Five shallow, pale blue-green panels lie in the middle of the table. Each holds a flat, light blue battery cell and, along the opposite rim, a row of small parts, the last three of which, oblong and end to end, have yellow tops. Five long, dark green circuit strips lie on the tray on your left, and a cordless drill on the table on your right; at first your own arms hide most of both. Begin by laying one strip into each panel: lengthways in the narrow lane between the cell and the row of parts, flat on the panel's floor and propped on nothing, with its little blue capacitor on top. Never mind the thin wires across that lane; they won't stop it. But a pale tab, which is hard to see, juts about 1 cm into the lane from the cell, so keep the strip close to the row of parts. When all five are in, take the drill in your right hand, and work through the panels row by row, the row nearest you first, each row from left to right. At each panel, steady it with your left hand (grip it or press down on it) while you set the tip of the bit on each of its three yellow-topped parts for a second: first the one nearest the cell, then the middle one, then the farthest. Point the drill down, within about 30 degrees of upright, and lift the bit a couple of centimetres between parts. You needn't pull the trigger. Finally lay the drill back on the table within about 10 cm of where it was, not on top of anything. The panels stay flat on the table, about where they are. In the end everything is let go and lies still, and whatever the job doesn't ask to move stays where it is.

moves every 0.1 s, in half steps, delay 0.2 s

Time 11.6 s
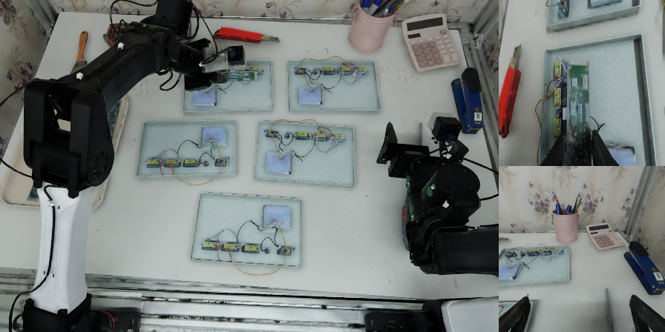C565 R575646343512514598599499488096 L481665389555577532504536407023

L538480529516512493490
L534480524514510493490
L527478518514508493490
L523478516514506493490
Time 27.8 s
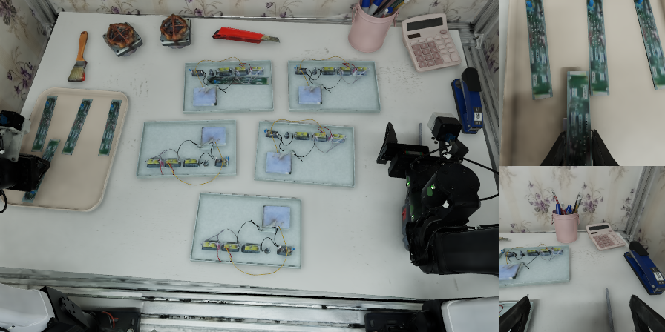C565 R575646343512514598599499488096 L384671335510581557599496488023

L532406532517504509490
L559410534517512511490
L579432532515520511490
L572462523511518507490
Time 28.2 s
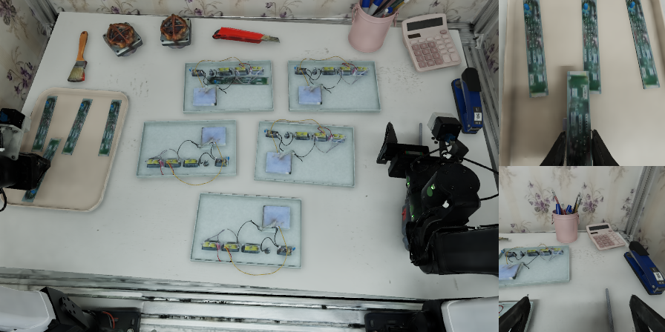C565 R575646343512514598599499488096 L387666335510581557599497487023

L575482515506518506490
L581486510508520505490
L575480515510520505490
L576476519513522507490
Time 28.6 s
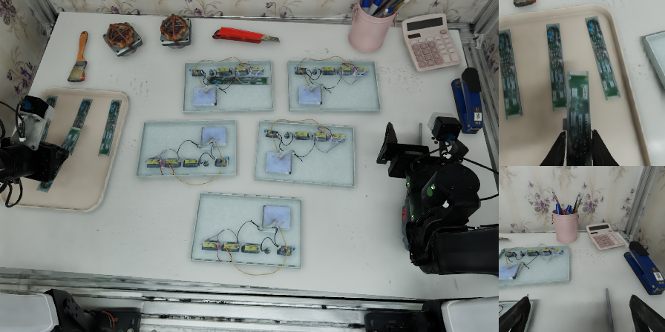C565 R575646343512514598599499488096 L400663337514581557597500476023

L576472523515524507490
L574474521515522507490
L578474520517524507490
L578474522517524507490
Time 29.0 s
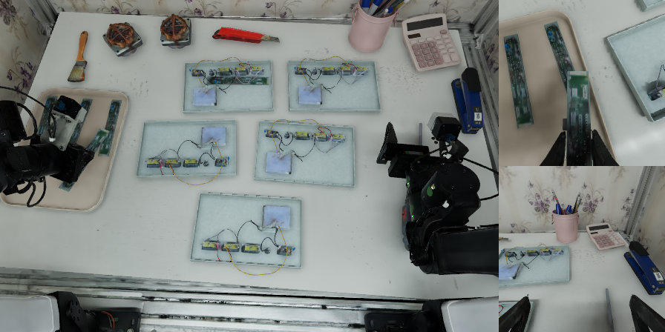C565 R575646343512514598599499488096 L413663338520582554593501463023

L574474523519524507490
L578474522518526505490
L580474524518528505490
L578472524518526505490
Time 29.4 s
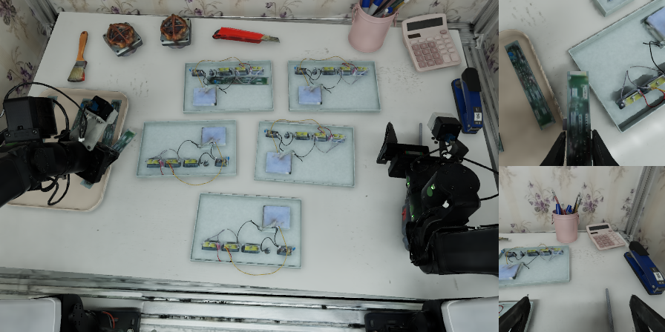C565 R575646343512514598599499488096 L426663338526582551587503451023

L580474524518528505490
L582474528518528505490
L579474532518528503504
L583470536520530503490
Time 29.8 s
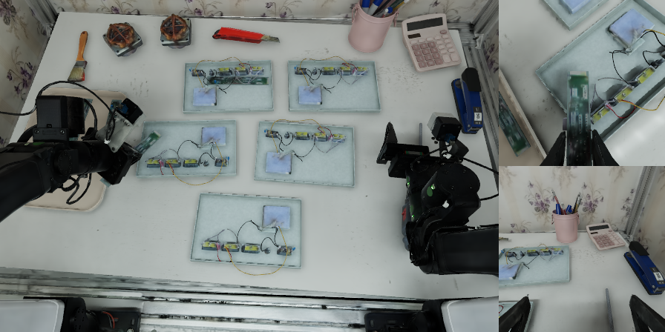C565 R575646343512514598599499488096 L438663337531582548579506439023

L587468538522532500493
L583466536522530500493
L589468534522532500493
L593468533522534500490
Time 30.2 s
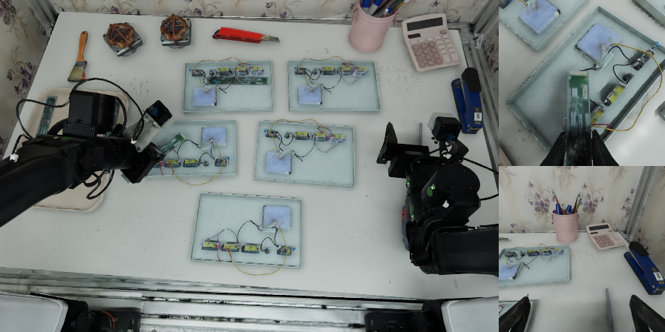C565 R575646343512514598599499488096 L450664338537582544569508428023

L589468532522532500490
L591470531522534498490
L595470531522534498490
L591470531522532496490
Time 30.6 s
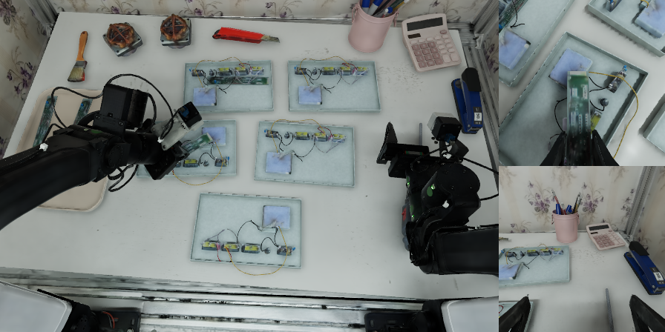C565 R575646343512514598599499488096 L463664339542581540557511418023

L596470527522534496490
L598468527522536494490
L594468525520534495490
L600468523520536495490
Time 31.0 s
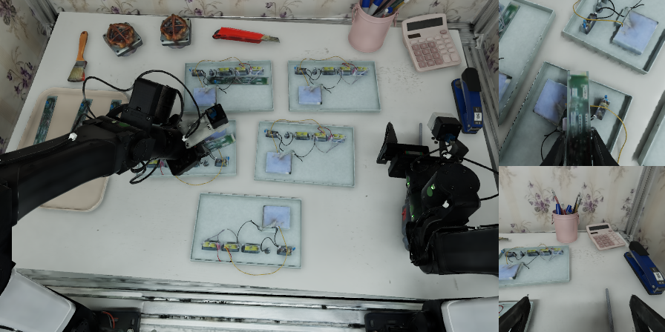C565 R575646343512514598599499488096 L475664341547581536544514411023

L604470518518536493490
L599474513516534493490
L601476511514536493490
L603476507514536493490
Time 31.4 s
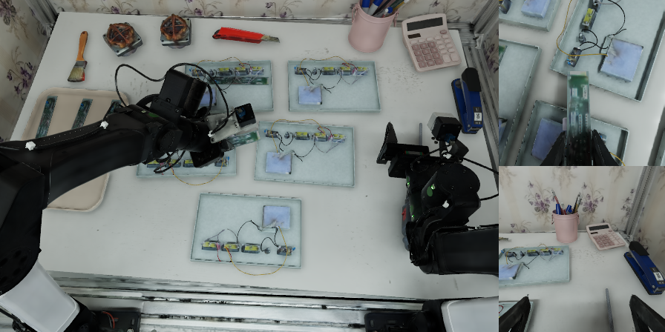C565 R575646343512514598599499488096 L487663344551580533530519407023

L597474509513534491490
L601474505511534491490
L603476505511534491504
L599476505511532491490
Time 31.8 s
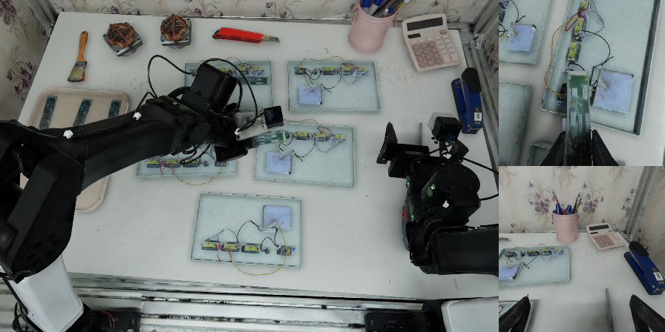C565 R575646343512514598599499488096 L500663345555579528516522404023

L602480501509532491493
L596484499507532491493
L594484499507530491493
L570484495507524491490
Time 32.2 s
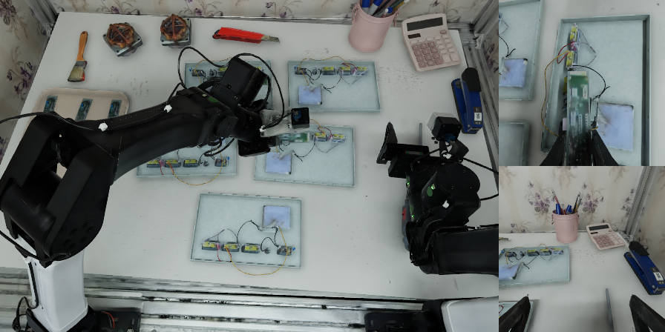C565 R575646343512514598599499488096 L513663346559578522504525403023

L560486494505520492490
L556486496505516492490
L558486500505516490490
L556486496505516490490
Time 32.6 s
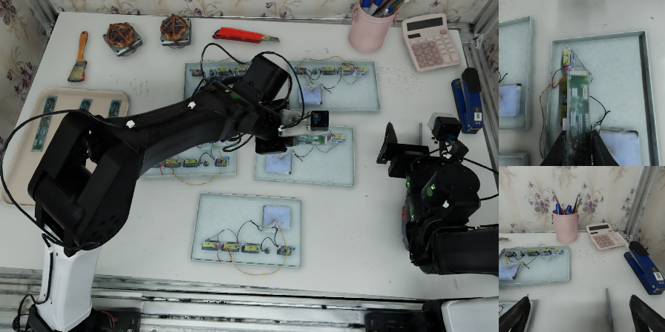C565 R575646343512514598599499488096 L521664347560578518496526403023

L550484494505514490490
L546482497505512490504
L546482497505512490490
L546482497505512490493
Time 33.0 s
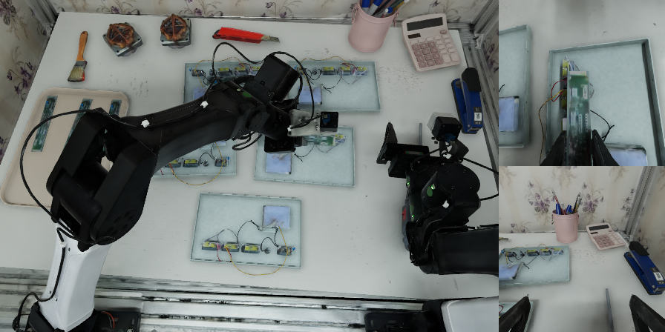C565 R575646343512514598599499488096 L526666347561578516493526404023

L546484497505514490493
L540482495505512490493
L536480495505512490490
L530478494505510490490
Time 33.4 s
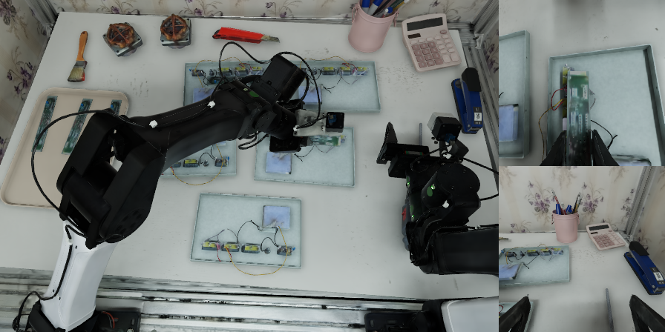C565 R575646343512514598599499488096 L528666347561578516491526404023

L530478496505510490490
L530478496505510490490
L530478496505510490490
L526480496505508492504
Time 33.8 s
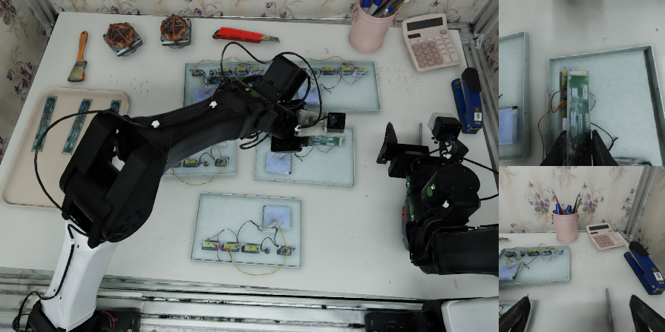C565 R575646343512514598599499488096 L529666347561578515491526404023

L518486499504506494500
L510492501504502496490
L504496504
hold
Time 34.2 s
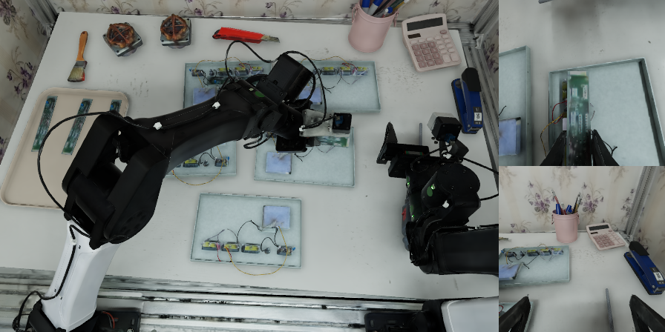C565 R575646343512514598599499488095 L532664346564575514488528405023

hold
L496502500
L496504498
L496504498
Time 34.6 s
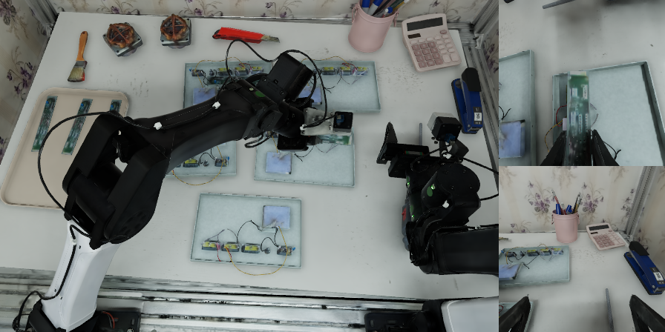C565 R575646343512514598599499488095 L533663347565574515488530405023

L496504498
L496504498
L496504498
L496504498
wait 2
L500496502
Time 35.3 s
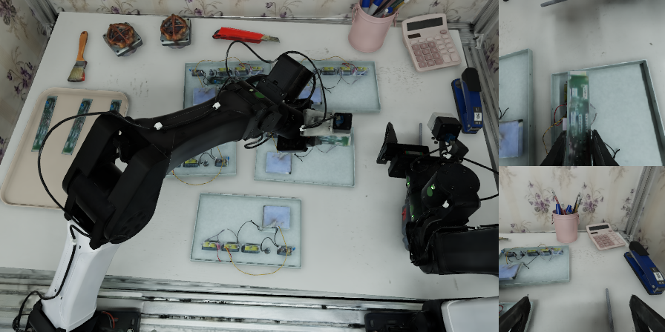C565 R575646343512514598599499488095 L533664346565575514488529405023

L500496502
L500496502
L500496502
L500496502500500500504
L506506500500500500490
L512516495502500502493
L514526493502500502493
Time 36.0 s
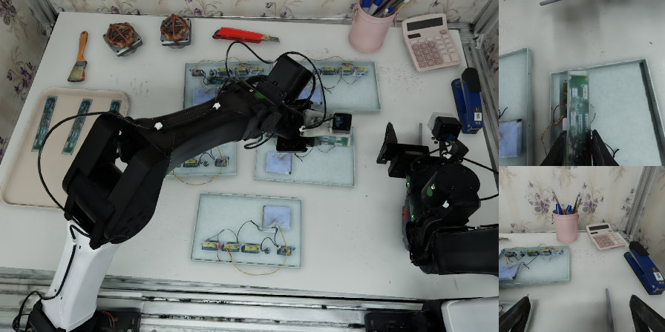C565 R575646343512514598599499488095 L533664346565575514488529405023

L515536491500498500493
L508546493
L502552498
L500546502
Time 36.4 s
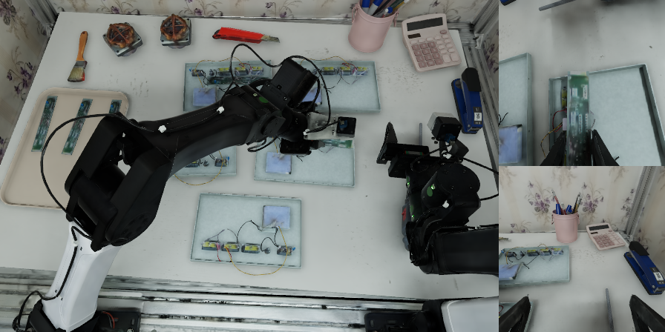C565 R575646343512514598599499488095 L535665345565574515487531406023

L500538504
L500534506
L500530504
L499532508
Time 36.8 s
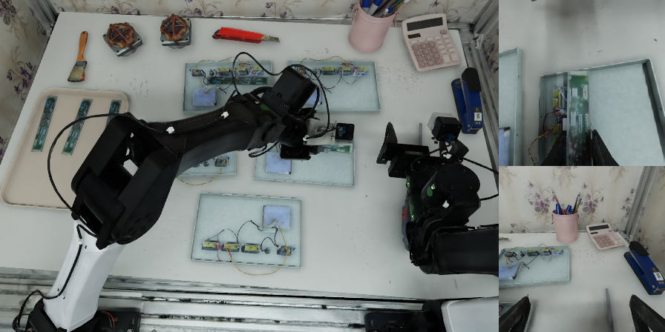C565 R575646343512514598599499488095 L535669345565574516488531406023

L499532510
L499526508
L501518508
L503508508
